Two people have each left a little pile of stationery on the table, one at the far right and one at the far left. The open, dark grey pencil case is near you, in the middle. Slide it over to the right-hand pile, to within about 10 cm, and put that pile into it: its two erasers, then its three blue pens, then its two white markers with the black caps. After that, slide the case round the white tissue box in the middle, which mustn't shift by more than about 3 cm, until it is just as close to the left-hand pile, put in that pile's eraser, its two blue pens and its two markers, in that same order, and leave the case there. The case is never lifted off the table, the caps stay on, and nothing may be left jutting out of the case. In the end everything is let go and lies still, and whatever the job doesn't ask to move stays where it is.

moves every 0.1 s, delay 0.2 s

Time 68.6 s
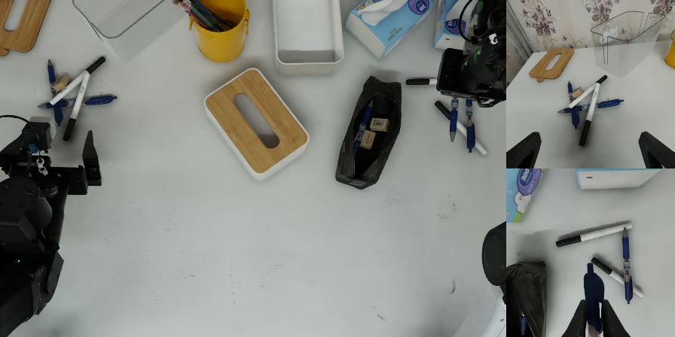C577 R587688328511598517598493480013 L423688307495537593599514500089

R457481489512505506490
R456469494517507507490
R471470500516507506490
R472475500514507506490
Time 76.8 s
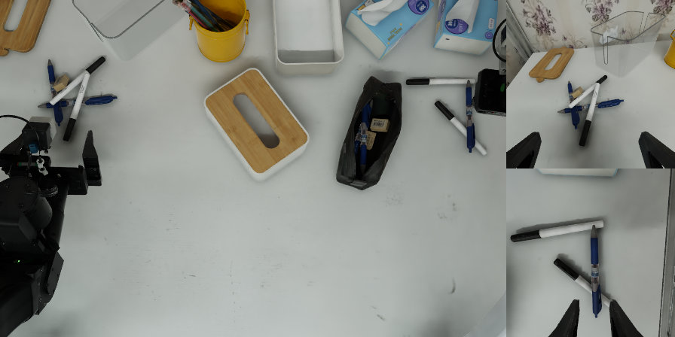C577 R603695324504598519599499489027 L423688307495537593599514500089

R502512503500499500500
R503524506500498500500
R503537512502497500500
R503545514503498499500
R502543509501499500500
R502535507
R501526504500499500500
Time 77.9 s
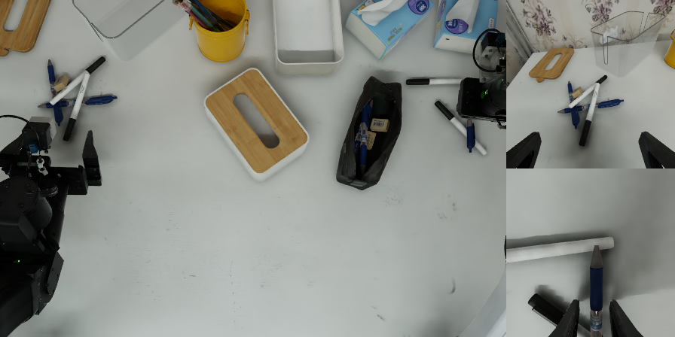C577 R603712328503598518600498491027 L423688307495537593599514500089

R500507497
R500507496
R500508496
R500507496499500501480
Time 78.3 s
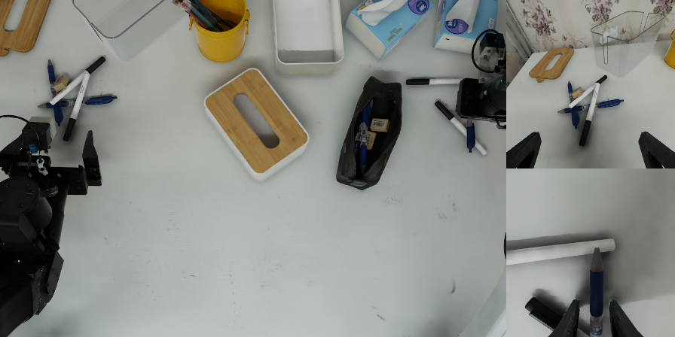C577 R603712329503598518600498492027 L423688307495537593599514500089

R500507495498500501480
R500507494497501500490
R501507493497501500500
R501507493497501500500
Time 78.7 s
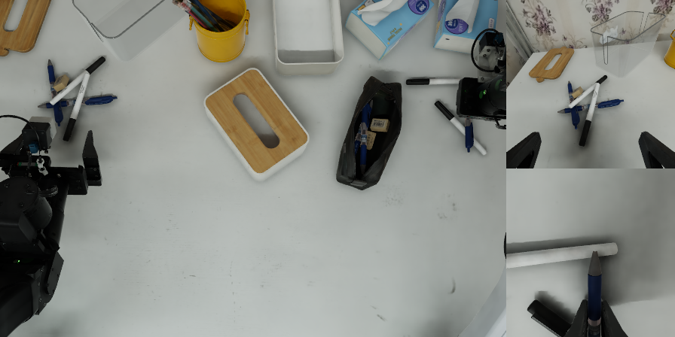C577 R603712329502598520600499492010 L423688307495537593599514500089

R501507493497501500500
R501498494
R501489494
R497471493498503499500
R493453494500505499500
R484440495502510499500
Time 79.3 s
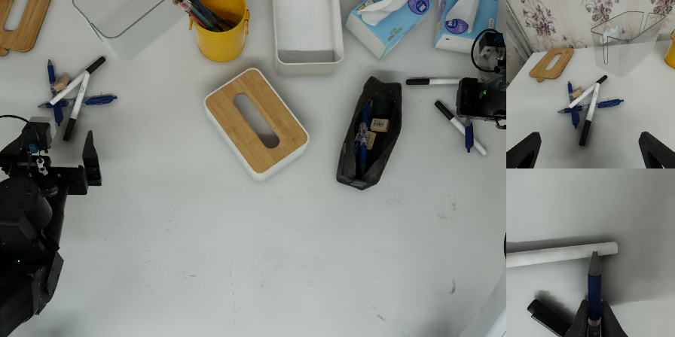C577 R603712328502598517600500492010 L423688307495537593599514500089

R477428496505515498500
R472427497506516498500
R472433496506516498500
R481448496505514498500
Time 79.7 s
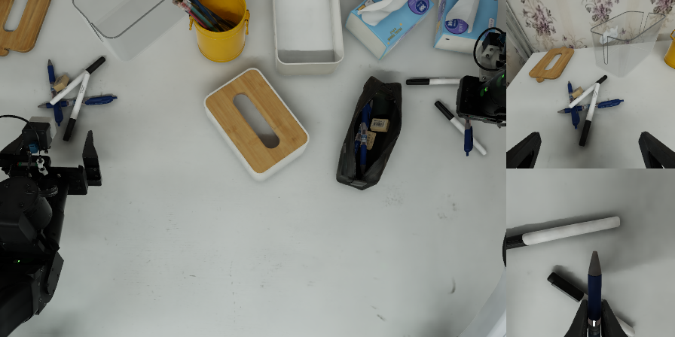C577 R597702325503599514598500483010 L423688307495537593599514500089

R489460495503512498500
R496468497504509498500
R499470500505506498500
R500471502506504498500
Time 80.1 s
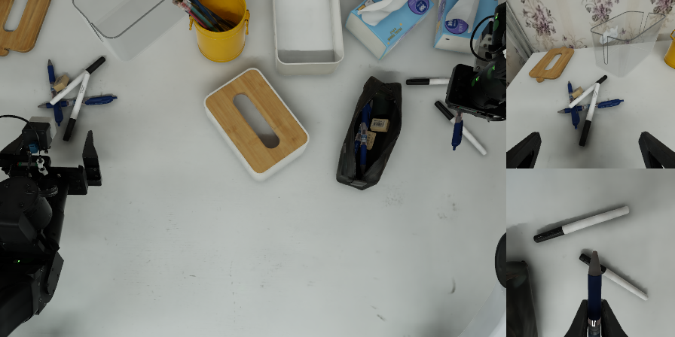C577 R592695323504599513596499473010 L423688307495537593599514500089

R499471503506503498500
R499471504506502497500
R500471504507502497500
R499473505506501498500
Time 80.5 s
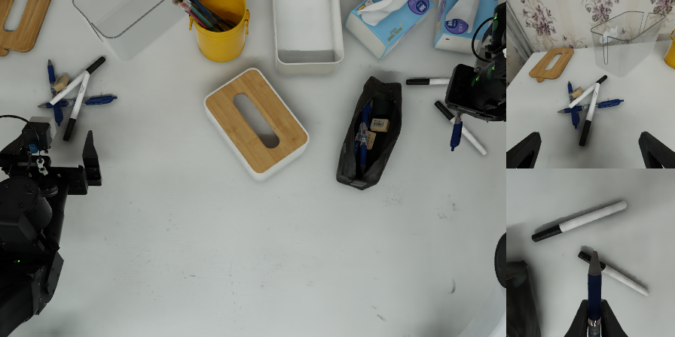C577 R592695323505599512595499470010 L423688307495537593599514500089

R499481504505500499500
R500492503
R500503499
R500507499
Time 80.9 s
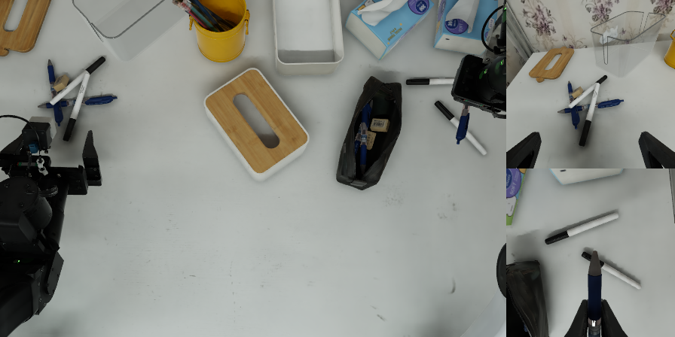C577 R592686324507598519595499470010 L423688307495537593599514500089

R500507499
R500507499
R500506499
R500506499
R500506499
R500506499
R500506499
R500505499
R500505500
R500504500
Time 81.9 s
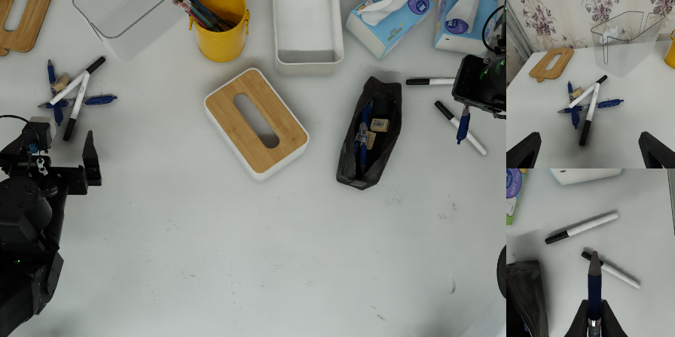C577 R592687324507598518595499470010 L423688307495537593599514500089

R500503501
R500502501
hold
hold
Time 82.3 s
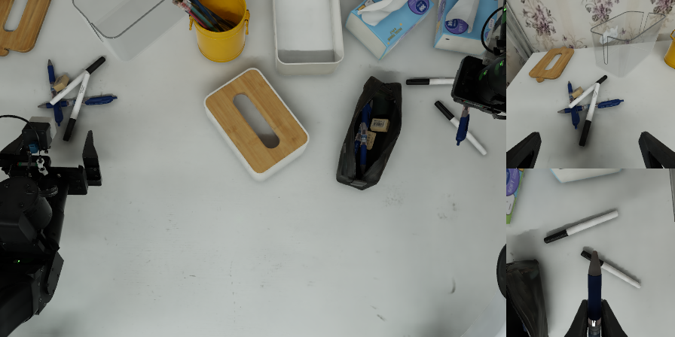C577 R592687324507598518595499470010 L423688307495537593599514500089

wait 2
R488499498500500499500
R477500495500500497500
R463499492500500496500
R457495491501501495500
R458487492504503494500
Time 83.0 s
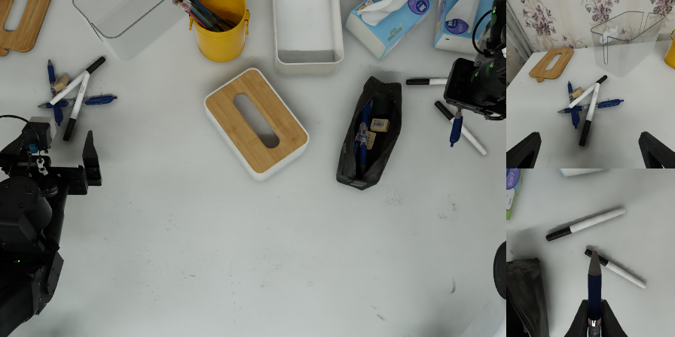C577 R586691323508599515596497472010 L423688307495537593599514500089

R475482495505505495500
R477479495506505495500
R475478494506506495500
R468479491506505494500
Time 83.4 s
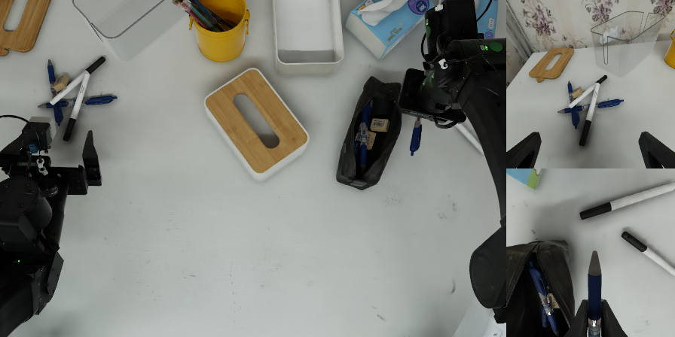C577 R572693321511599513596493475010 L423688307495537593599514500089

R463486489505504494500
R464494487504504494500
R483507490504505495500
R497514495504506496500
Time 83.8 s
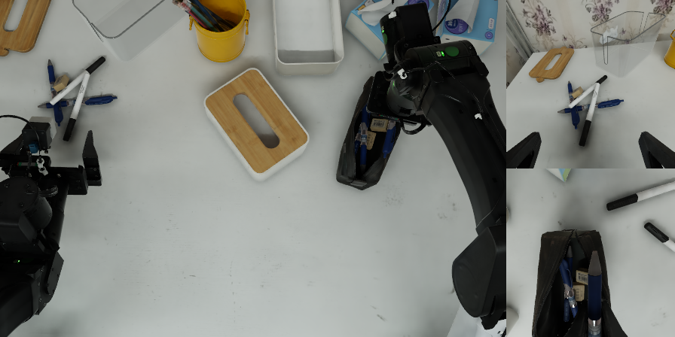C577 R559693319516598515596488475010 L423688307495537593599514500089

R506511500504506497500
R507506506506505498500
R506505508506504499500
R507509505505503499500
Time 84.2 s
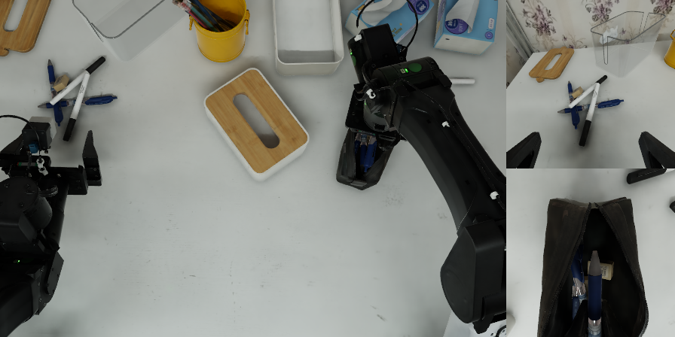C577 R556700317519597514595486473010 L423688307495537593599514500089

R507507504504503499500
R507505504504503499500
R506500505504503499500
R507501504503503499500
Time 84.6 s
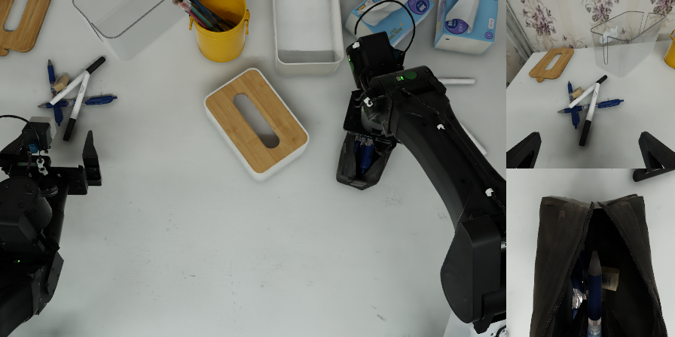C577 R557704316518597515595486473010 L423688307495537593599514500089

R507502504502503498500
R508504502502503498500
R508507501501503498500
R508506500501503498500
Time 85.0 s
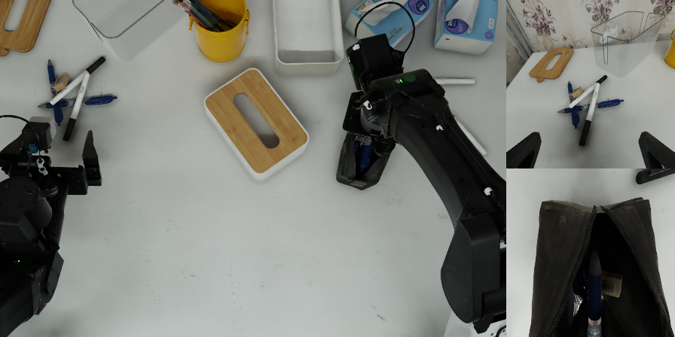C577 R556705317518597517595487473010 L423688307495537593599514500089

R508502501501503498500
R507500502501503498500
R507499501501503498500
R507499501501503498509
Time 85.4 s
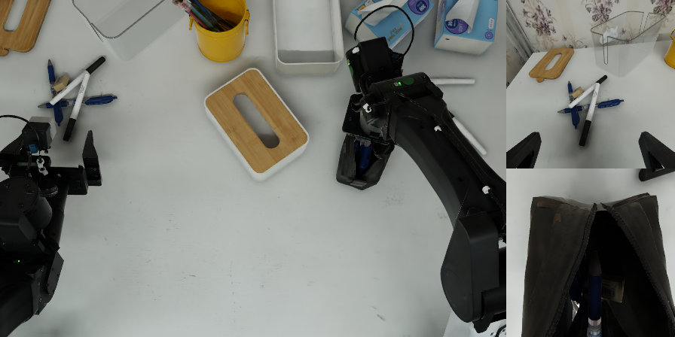C577 R557707317518597517595487473010 L423688307495537593599514500089

R507499501501503498509
R506500500500502498507
R504500500
R503500500
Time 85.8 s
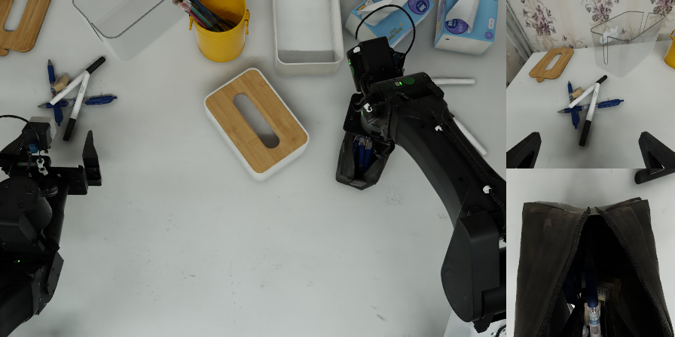C577 R558706318519596518595486471018 L423688307495537593599514500089

hold
hold
hold
hold
